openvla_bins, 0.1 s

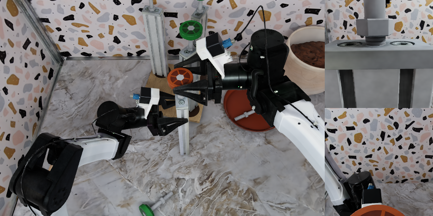R 39 -66 585, -99 2 14, 5 -85 52, 58. L 52 6 700, 97 -16 -19, 3 85 -53, 61. Camera 853, -8 -51 -85

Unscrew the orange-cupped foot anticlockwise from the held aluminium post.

128 125 130 127 128 127 47 128 126 129 126 128 127 56
